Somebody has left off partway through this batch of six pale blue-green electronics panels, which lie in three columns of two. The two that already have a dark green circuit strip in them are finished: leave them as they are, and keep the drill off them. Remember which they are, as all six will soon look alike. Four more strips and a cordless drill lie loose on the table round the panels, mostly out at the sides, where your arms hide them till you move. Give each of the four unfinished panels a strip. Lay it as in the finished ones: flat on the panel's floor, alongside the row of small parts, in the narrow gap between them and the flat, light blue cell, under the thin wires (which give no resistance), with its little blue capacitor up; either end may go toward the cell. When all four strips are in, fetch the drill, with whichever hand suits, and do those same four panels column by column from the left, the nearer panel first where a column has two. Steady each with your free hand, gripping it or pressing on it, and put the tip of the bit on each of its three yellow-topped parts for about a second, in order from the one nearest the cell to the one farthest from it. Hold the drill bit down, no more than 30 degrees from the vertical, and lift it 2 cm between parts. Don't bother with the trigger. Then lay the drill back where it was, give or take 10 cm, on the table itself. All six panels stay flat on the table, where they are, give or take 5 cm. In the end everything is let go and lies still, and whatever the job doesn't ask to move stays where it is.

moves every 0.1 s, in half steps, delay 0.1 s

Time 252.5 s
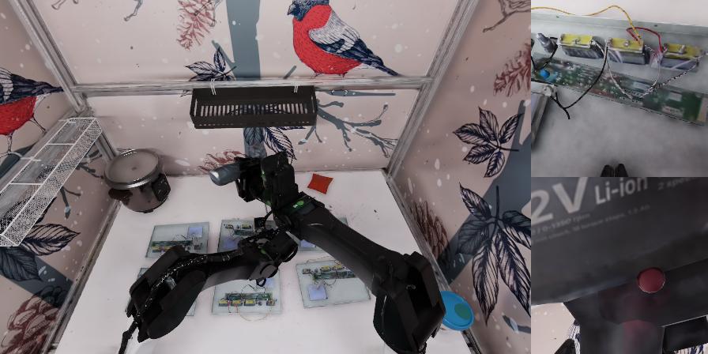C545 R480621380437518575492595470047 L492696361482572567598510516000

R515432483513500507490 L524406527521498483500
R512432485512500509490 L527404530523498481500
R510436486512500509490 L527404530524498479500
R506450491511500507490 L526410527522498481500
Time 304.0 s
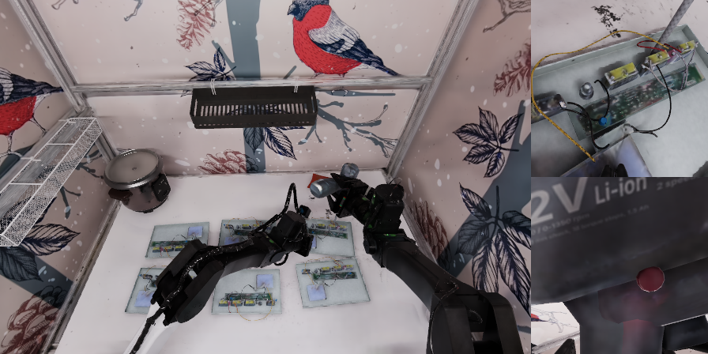C545 R547636380450511586476593474047 L538694369560563548576473441000

R500508494 L489518495496498507500
R500508494 L491518496496498507500
R500506494496498501490 L489518495496498507500
R500506494 L489518495496498507500
R500504494498498501490 L489518495496498507500
R496470482508498502490 L489518495496498507500
R497436472518498503490 L491518496496498507500
R496404462529498501490 L489518495496498507500
R497370456541498502490 L489518495496498507500
R520366456543502501490 L488518497496498507500
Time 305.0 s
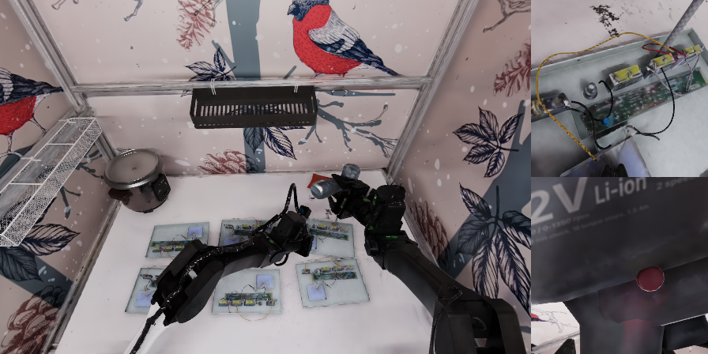C545 R547634378450510586476594475047 L538694369560563548576473441000

R539374461545508501490 L488518497496498507500
R537392468542508498490 L488518497496498507500
R538422481534508496490 L488518497496498507500
R527438491530506497490 L488518497496498507500
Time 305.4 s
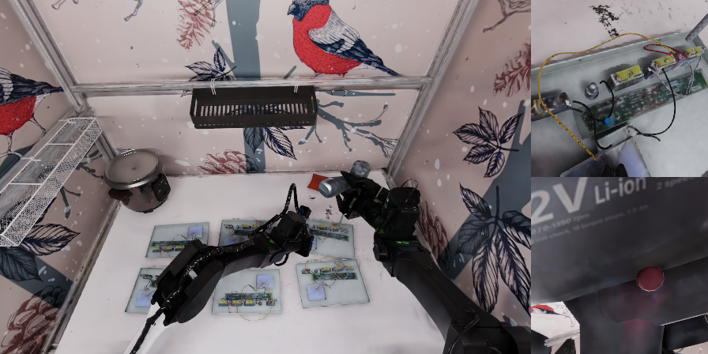C545 R552628374454506588473594480047 L538694369560563548576473441000

R519440490528504497490 L488518497496498507500
R510442494528502497490 L488518497496498507500
R505440497528500495490 L488518497496498507500
R502442501528500495490 L488518497496498507500
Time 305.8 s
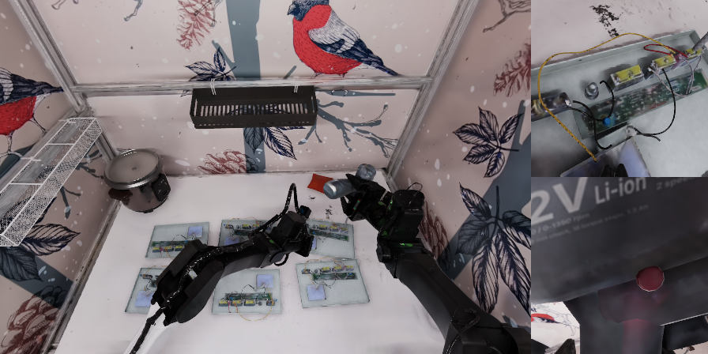C545 R555630374456508589472594478047 L538694369560563548576473441000

R501446502526500494490 L488518497496498507500
R501452504524500496490 L488518497496498507500
R502458507522500495490 L488518497496498507500
R502458507522500495490 L488518497496498507500
R502456507524500496490 L488518497496498507500
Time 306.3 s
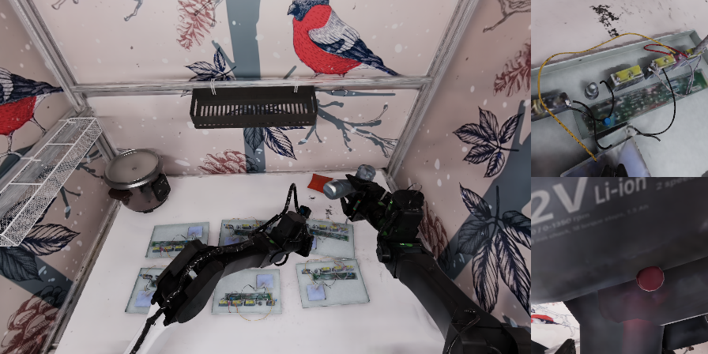C545 R555631374456509589472593477047 L538694369560563548576473441000

R502454507524500496490 L488518497496498507500
R500450506526500494490 L488518497496498507500
R501448504526500494490 L488518497496498507500
R503448505526500494490 L488518497496498507500
R501448504526500494490 L488518497496498507500
R501448504526500494490 L488518497496498507500
R501448504526500494490 L488518497496498507500
R501448504526500496490 L488518497496498507500
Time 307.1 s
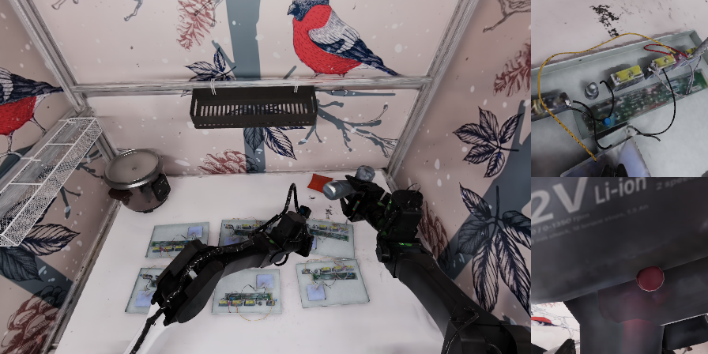C545 R555632375456509589473593477047 L538694369560563548576473441000

R501450502524500496490 L488518497496498507500
R501454502521500497490 L488518497496498507500
R501460502519500499490 L488518497496498507500
R501462502516500500490 L488518497496498507500
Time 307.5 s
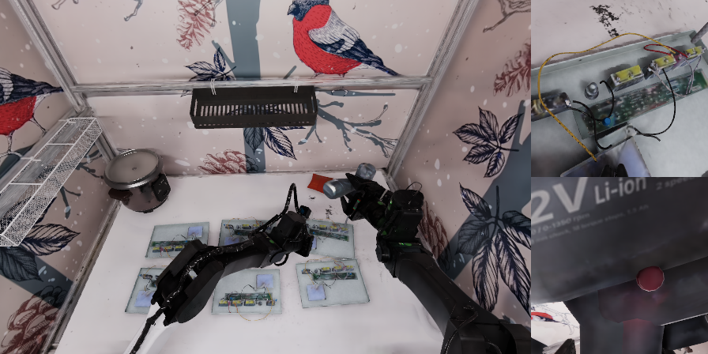C545 R555630375456507589474594480047 L538694369560563548576473441000

R499462502516500500490 L488518497496498507500
R499464502515500500490 L488518497496498507500
R505454503518502501490 L488518497496498507500
R511442507520504501490 L488518497496498507500
R511442507520504501490 L488518497496498507500
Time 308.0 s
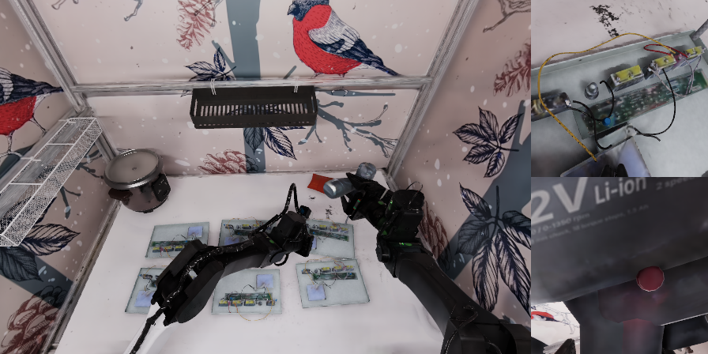C545 R555630375456506590474595481047 L538694369560563548576473441000

R509446506518502501490 L488518497496498507500
R505454503516502502490 L488518497496498507500
R502462501514500502490 L488518497496498507500
R502468501514500502490 L488518497496498507500
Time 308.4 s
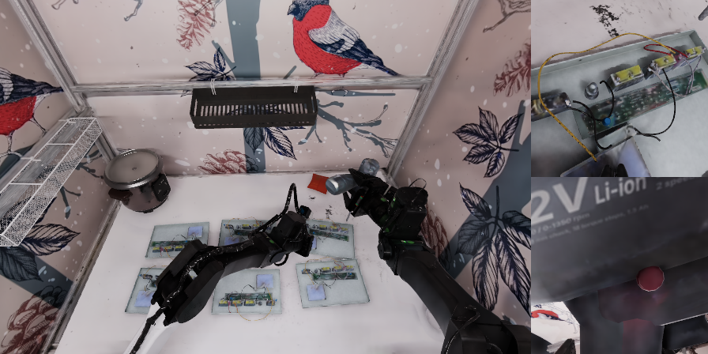C545 R556627376457504590474595483047 L538694369560563548576473441000

R500468500514500502490 L488518497496498507500
R500468500514500502490 L488518497496498507500
R500468500514500502490 L488518497496498507500
R500468500514500502490 L488518497496498507500
R496490499508500500490 L488518497496498507500
R494510498504500499490 L488518497496498507500
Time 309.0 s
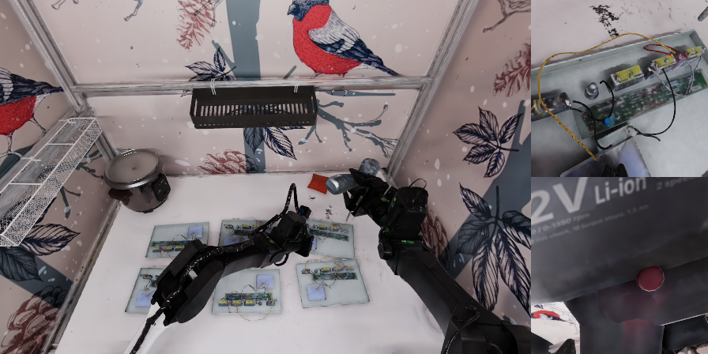C545 R557627376457504590473595483047 L538694369560563548576473441000

R492516498 L488518497496498507500
R495528503501500498490 L488518497496498507500
R497534503498500499490 L488518497496498507500
R497534503 L488518497496498507500
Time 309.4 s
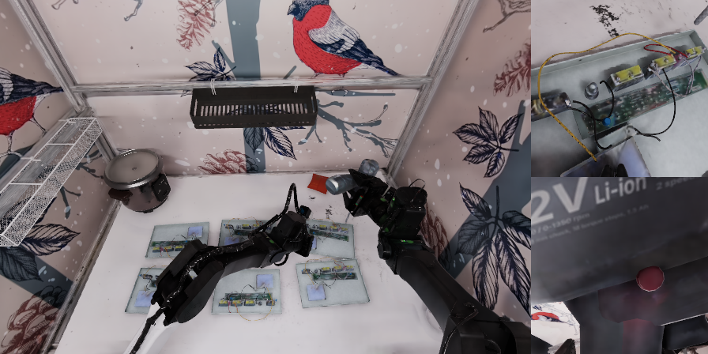C545 R557629377457505590473594481047 L538694369560563548576473441000

R498534499496500499490 L488518497496498507500
R497530495496500499490 L488518497496498507500
R498530493494500498490 L488518497496498507500
R496536491492500500490 L488518497496498507500
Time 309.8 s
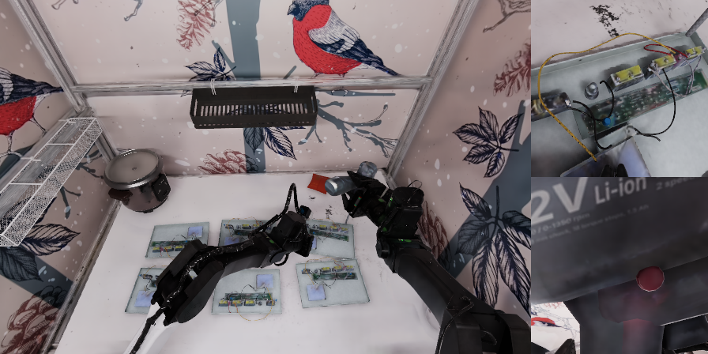C545 R557631378457507590473594479047 L538694369560563548576473441000

R496540491490500499490 L488518497496498507500
R496546491485500500490 L488518497496498507500
R496544491488500499490 L488518497496498507500
R496540491490500499490 L488518497496498507500
R496534491492500500490 L488518497496498507500
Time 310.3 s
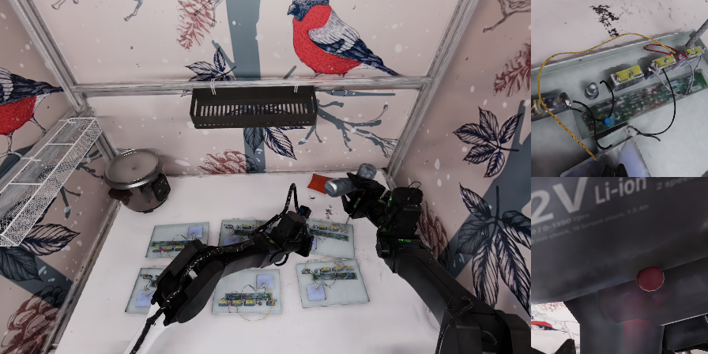C545 R557633378457510590472593477047 L538694369560563548576473441000

R498530493494500498490 L488518497496498507500
R496530493 L488518497496498507500
R498530493 L488518497496498507500
R498530493 L488518497496498507500
R498526493 L488518497496498507500
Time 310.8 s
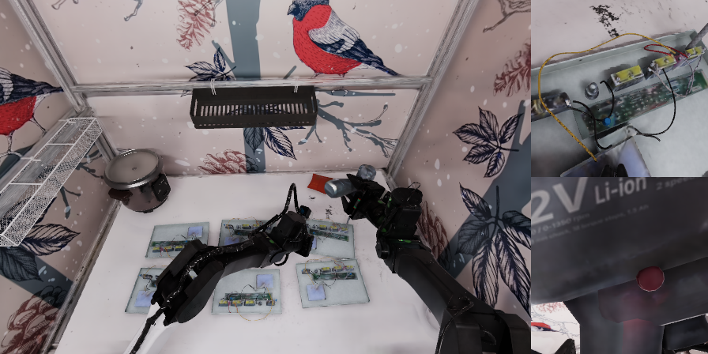C545 R557634377457510590473593476047 L538694369560563548576473441000

R497522495494500500490 L488518497496498507500
R497516497493498502490 L488518497496498507500
R497514497493498502490 L488518497496498507500
R497512497493498502490 L488518497496498507500
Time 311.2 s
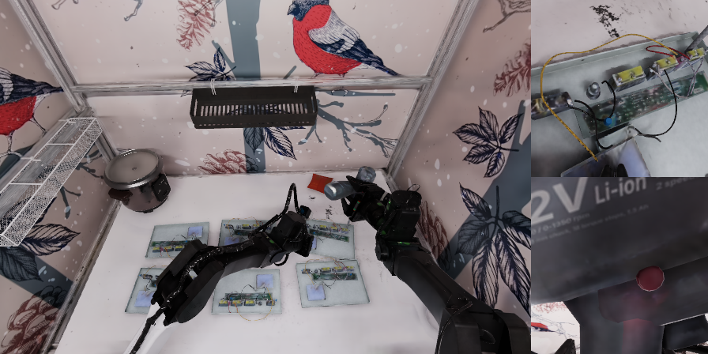C545 R557635377457511590474594477047 L538694369560563548576473441000

R499512498493500502490 L488518497496498507500
R499504502498500501490 L488518497496498507500
R503494505500502500490 L488518497496498507500
R503462505504502499490 L488518497496498507500
R500430506508502500490 L488518497496498507500
R500400506513500499490 L488518497496498507500
R499370504519500499490 L488518497496498507500
R498374499521498497490 L488518497496498507500
R497386495525498498490 L488518497496498507500
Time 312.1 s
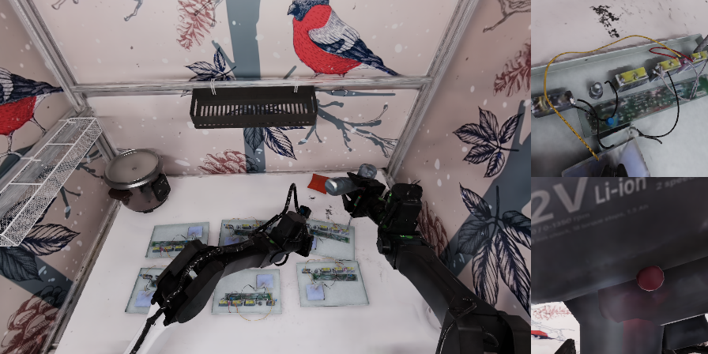C545 R557632379458515590473592472047 L538694369560563548576473441000

R498396493528498497490 L488516497496498507500
R498402491528498497490 L488518497496498507500
R498398493530498495490 L488518497496498507500
R498394493532498496490 L488518497496498507500
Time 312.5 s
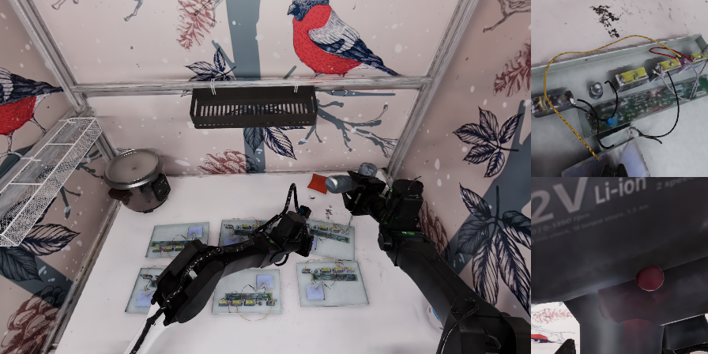C545 R557632379458517589472591470047 L538694369560563548576473441000

R498398493532498496490 L488518497496498507500
R498414493528498497490 L488518497496498507500
R471444484526492496490 L488518497496498507500
R446474478523484498490 L488518497496498507500
